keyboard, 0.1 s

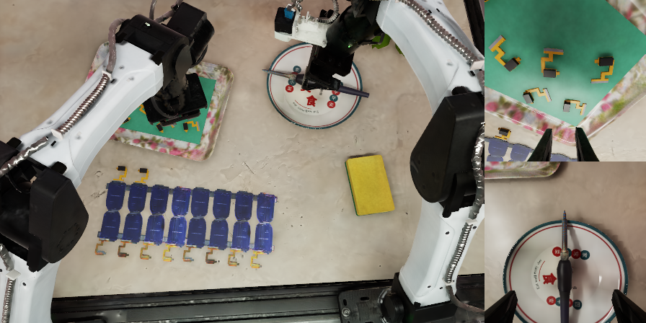R 143 655 378, -33 94 7, 26 2 97, 92. L -107 688 282, 0 100 1, 95 0 32, 26. Camera 750, 2 96 27, 100 -2 0

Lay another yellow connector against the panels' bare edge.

L> f3 e1
